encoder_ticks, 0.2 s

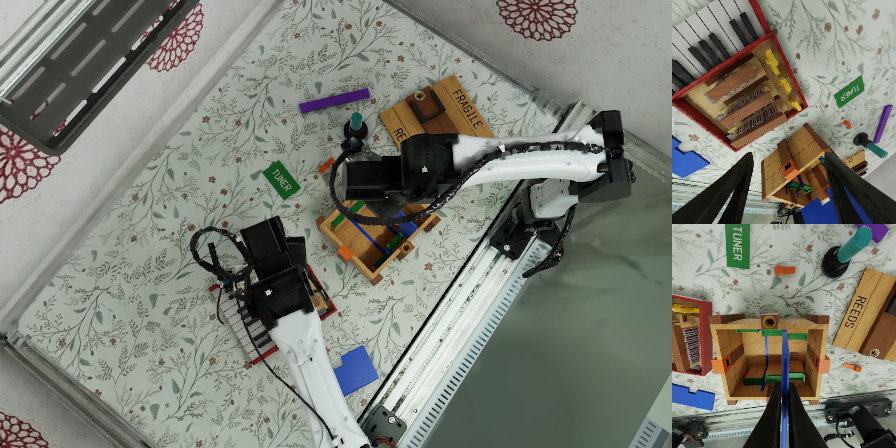R joints 38 98 90 -78 6 48, 271 -114 174, 16 -3 -99, -18 -98 0, 6. L joints -31 105 91 -62 4 -72, 335 92 150, 18 -18 -97, 63 -74 25, 72. Camera 219 106 985, 11 -15 -98, -81 -59 0
2476,3167,3075,1164,2112,2591,6,1699,3242,3079,1343,2092,1226,72

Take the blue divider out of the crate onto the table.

2442,3142,3052,1234,2025,2550,0,1656,3169,3035,1404,2119,1333,87
